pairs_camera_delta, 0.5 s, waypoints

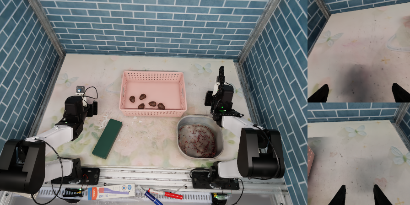R 299 -48 932, 10 -44 89, 99 9 -7, 41. L -344 -4 917, -16 -45 88, 98 5 20, 92. Camera 877, 2 -53 -85

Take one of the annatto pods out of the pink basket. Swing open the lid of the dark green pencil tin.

R: position x=-94 y=+18 z=-36 rotation rx=-27.0 ry=-5.5 rz=-19.3 grip=-1 | L: position x=+40 y=+65 z=-34 rotation rx=-16.9 ry=+9.3 rz=+5.4
